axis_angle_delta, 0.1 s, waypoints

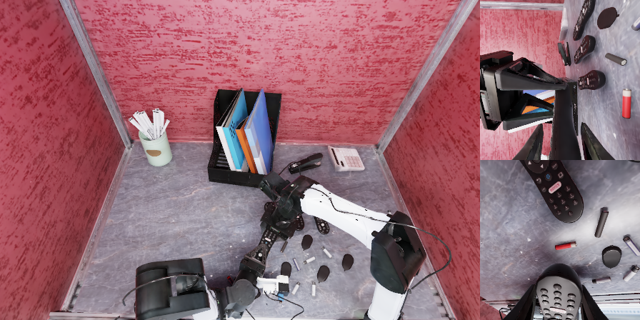R 256 -30 112, -7 23 -97, -50 -85 -17, 45. L 203 2 109, 88 -47 -13, -11 6 -99, 42. Camera -111 81 910, 65 -1 -76, -1 -100 1

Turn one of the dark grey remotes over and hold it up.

right position: 0.0 0.0 0.2; rotation: 0.13 -0.96 0.25 0.8; gripper: 0.0
left position: 0.1 0.1 0.1; rotation: -0.73 -0.43 0.52 0.2; gripper: 0.0
